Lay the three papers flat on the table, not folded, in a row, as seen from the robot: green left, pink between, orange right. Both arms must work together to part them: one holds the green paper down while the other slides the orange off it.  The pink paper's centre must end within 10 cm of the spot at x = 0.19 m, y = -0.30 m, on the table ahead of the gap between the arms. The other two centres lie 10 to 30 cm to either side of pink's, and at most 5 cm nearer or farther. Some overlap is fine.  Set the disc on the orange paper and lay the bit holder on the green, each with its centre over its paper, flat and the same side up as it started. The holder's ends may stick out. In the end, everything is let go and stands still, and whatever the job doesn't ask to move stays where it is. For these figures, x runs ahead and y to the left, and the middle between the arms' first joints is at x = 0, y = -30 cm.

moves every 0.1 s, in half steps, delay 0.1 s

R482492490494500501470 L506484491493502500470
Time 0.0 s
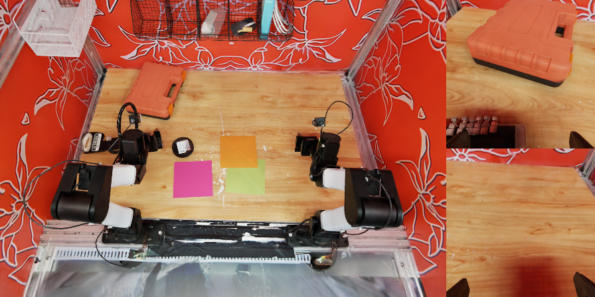C560 R580712391506545589600492498087 L424712393490545589599496514087

R464484480487500501470 L512470481486504500470
R428462460473500503483 L528432461469506500483
R404444449463504504500 L539402450457508499500
R391440436451510505500 L545396429439510500500
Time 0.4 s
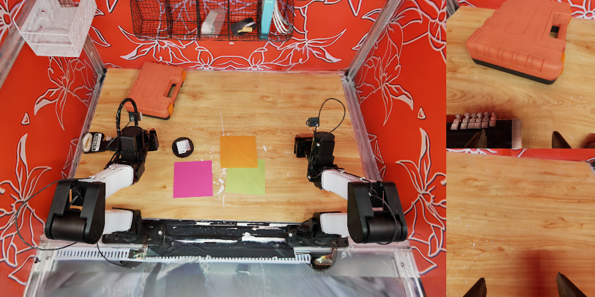C560 R571708388501551586600493503058 L427704391492549587599496511057

R396458417438516503500 L539418405421508502500
R407480400429520500500 L536446383406508504500
R415484390425522497500 L534450370403508507500
R420482392427522493500 L528452374410508507500
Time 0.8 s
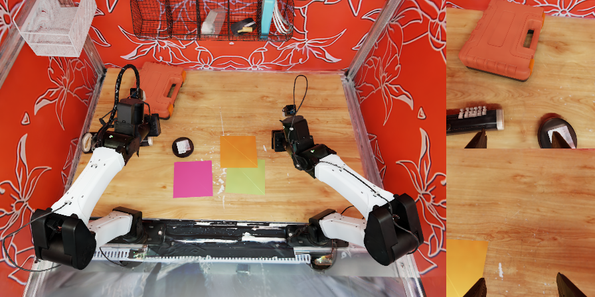C560 R546695381494568573600500509058 L436681385499567575600497504057

R419474393429522492500 L521460379419506506500
R433472400438520492500 L509484393430504506500
R444472410445518492500 L503492411444502504500
R469482425455516493500 L497502431462500503500
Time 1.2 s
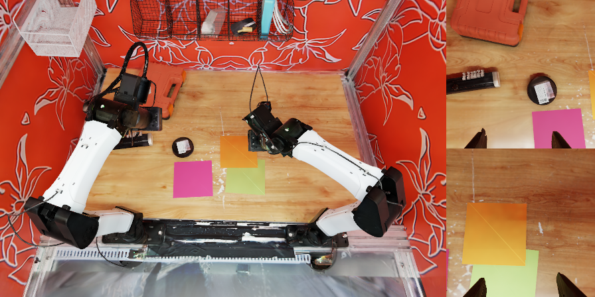C560 R527688369495587550600502506058 L441670375501586551600499500057

R481488439465514493500 L495504451476498503500
R500496455475510494500 L497504464485498502500
R507498470484508493500 L497498476491500501500
R511498479490506495500 L497496483493498500500
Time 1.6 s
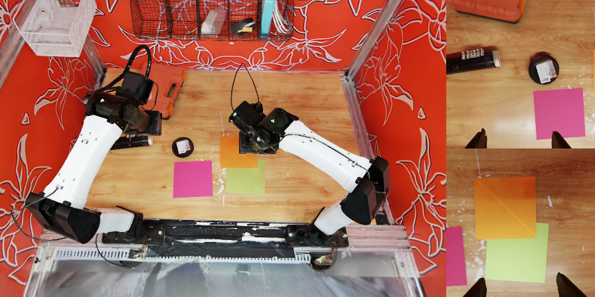C560 R522686362498593536600502501058 L441671369500591541600500500057

R507496489495504496500 L499494487
R504496491 L499494491
R501494494 L500496496
R500496496
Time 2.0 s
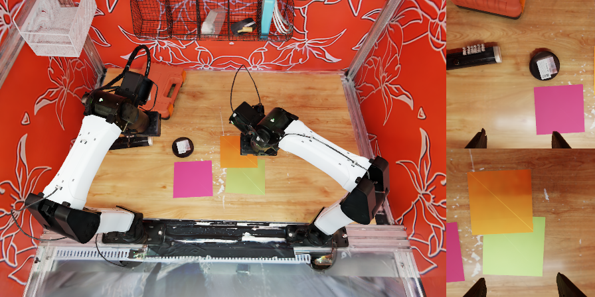C560 R523686361500594534600500499058 L441671368499592539600500500057

R502496499
hold
hold
hold
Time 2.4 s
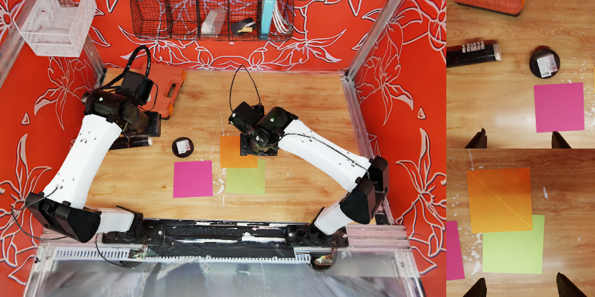C560 R523686360501594533600500499058 L441671367499593538600500500057

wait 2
R493514516497496499500 L520512497503506501500
R488530529492492498500 L538524493504512500500
R476564555483482499500 L577550483506522499500
R463590577476474499500 L597570475508526497500
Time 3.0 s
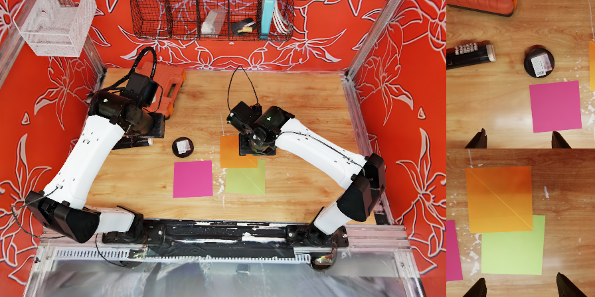C560 R522689362502595530600498501058 L446673367502593538600500495057

R455608594472466501500 L616578475512530497500
R446612598472460504500 L622578480517528494500
R446604591471458506500 L626578487521528492500
R452596582471458506500 L630580489521528492500
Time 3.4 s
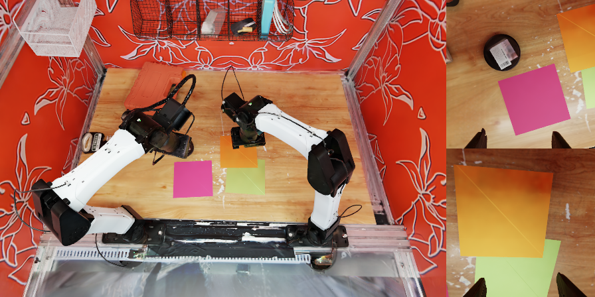C560 R517707376504599514599495513058 L465686359510592537596500474057

R465588557479468508500 L635582493521528492500
R478584533487478506500 L638586494519528493500
R491570508492486505500 L637584492520528490500
R495562503496490505500 L638582491519530488500
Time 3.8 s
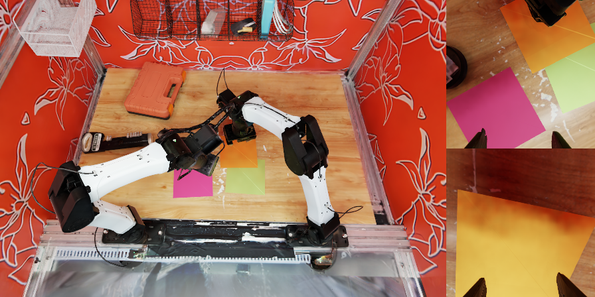C560 R511721386501600505597498526058 L486700354520590538589500455057

R500554500496494505500 L631578491519530488500
R503550498495496503500 L628576490519532488500
R503544498 L598576495518524491500
R505542497 L573578499516518492500
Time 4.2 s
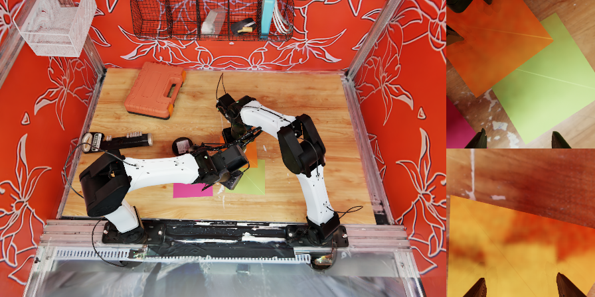C560 R510727386499600505596499528058 L507714349529588538580499440057

R507534496 L538570507513510494500
R507528496 L516564511511504495500
R508522495 L505548511510502496500
R509518492 L501538509508502497500
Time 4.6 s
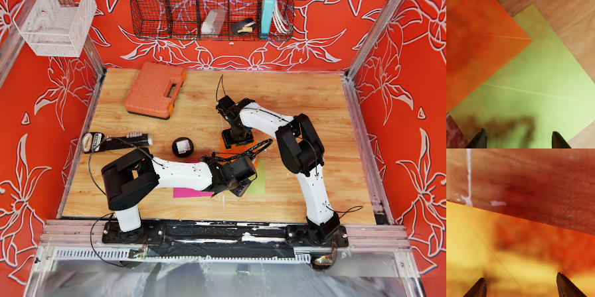C560 R510730387499600506596499528058 L514726349533586538577499436057

R509518492494498499500 L500532507509502499500
R511518491493498500500 L496532505507502500500
R510516494 L490528504507502503500
R508514495 L489522502505502504500
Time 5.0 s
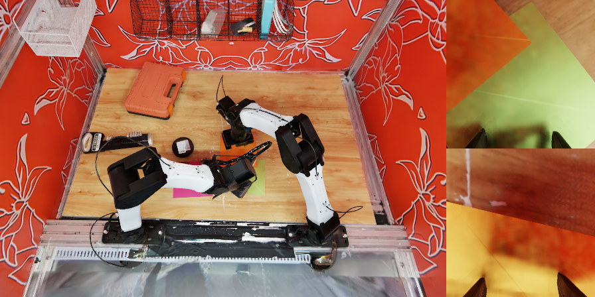C560 R510730387498600505596500529058 L515729350535585539577497436057

R508512495 L489514502505502504500
R508512495 L488514503505502504500
R508512495 L487514501506502506500
R508512495 L487514501506502506500
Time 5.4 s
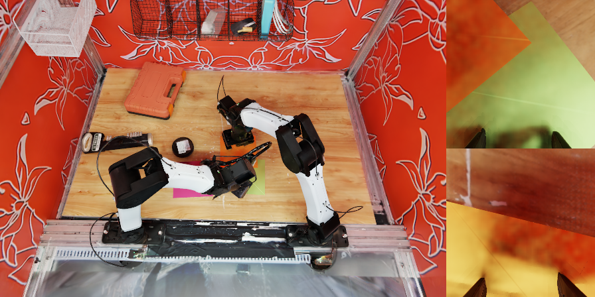C560 R510730387497600504596501529058 L516730350536584540577497436057

R508512495 L487514501504502507500
R508512495 L488512500
R508512495 L490510499
R508510495 L490510499
